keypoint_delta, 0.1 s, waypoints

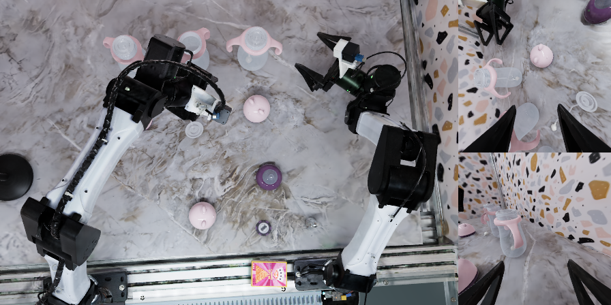R 210 859 333, -81 2 58, 58 4 81, 94. L -37 802 217, 56 80 21, -35 46 -81, 61. Camera 943, 1 99 10, 100 -1 0

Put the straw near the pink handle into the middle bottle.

R509479500498500500506491506 L493499469443519498481525490
